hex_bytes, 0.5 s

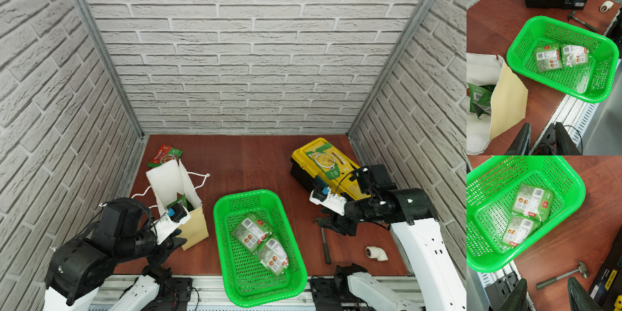R 270 632 274, -48 85 23, 43 0 90, 40. L -143 586 199, 56 73 38, 57 -1 -82, 24. Camera 883, 0 78 63, 100 0 0

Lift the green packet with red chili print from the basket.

8008008008008008008D77FF7F78038177F8809B95
